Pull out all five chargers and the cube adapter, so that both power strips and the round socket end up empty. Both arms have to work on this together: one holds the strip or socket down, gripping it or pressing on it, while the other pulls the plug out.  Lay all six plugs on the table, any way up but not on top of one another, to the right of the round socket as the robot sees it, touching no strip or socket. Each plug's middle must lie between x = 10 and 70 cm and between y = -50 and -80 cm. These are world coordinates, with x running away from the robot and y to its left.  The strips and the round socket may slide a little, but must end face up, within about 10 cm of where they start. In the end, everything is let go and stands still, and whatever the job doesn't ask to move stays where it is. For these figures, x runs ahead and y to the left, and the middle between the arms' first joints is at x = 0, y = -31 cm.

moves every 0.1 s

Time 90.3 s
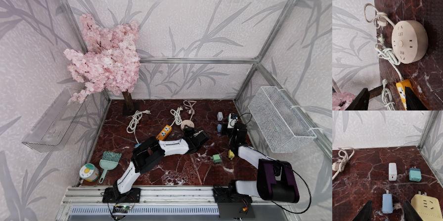C550 R600690383508539592600500492044 L532697376490541591502591459050

R500511497495500500500
R500509498496500500500
R500509498496500500500
R500507499497500500500
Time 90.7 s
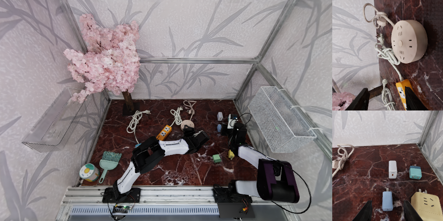C550 R599691383508541591600500492044 L532697376490541591502591459050

R500506499
R500504500
R500503500
R500503501
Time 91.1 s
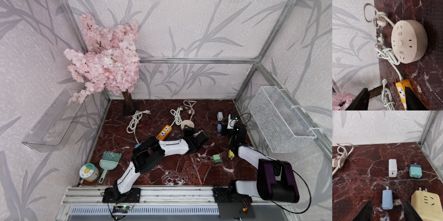C550 R599692382508542590600500492044 L532697376490541591502591459050

R500502501
hold
hold
hold
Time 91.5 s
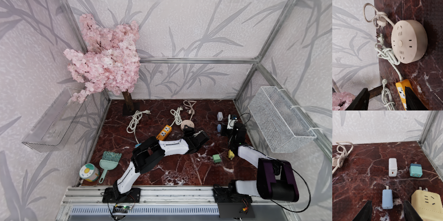C550 R599692382508543590600500492044 L532697376490541591502591459050

hold
hold
hold
hold
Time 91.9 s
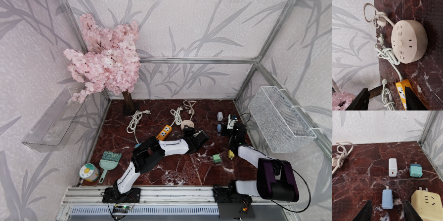C550 R599692383508543590600500492044 L532697376490541591502591459050

hold
hold
hold
hold
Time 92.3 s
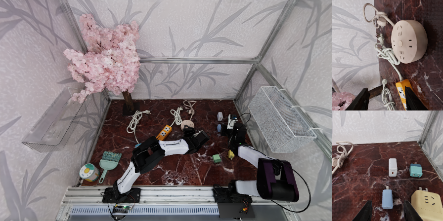C550 R599692383508543590600500492044 L532697376490541591502591459050

hold
hold
hold
hold
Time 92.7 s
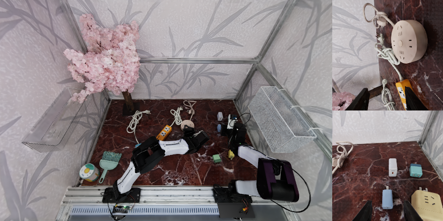C550 R599692383508543590600500492044 L532697376490541591502591459050

done
